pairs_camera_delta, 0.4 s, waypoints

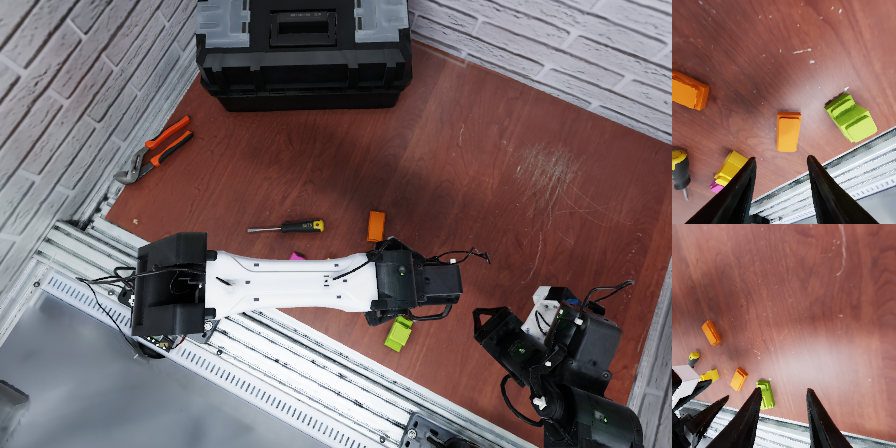R 260 170 623, -10 -18 98, 70 68 19, 44. L 69 127 676, 1 23 97, 38 90 -22, 50. Camera 754, -1 -22 -97

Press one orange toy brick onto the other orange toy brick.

R: position x=+0 y=+0 z=+0 rotation rx=+0.1 ry=+0.0 rz=+0.0 grip=+1 | L: position x=+5 y=+5 z=+3 rotation rx=+0.2 ry=-0.2 rz=+1.0 grip=+1
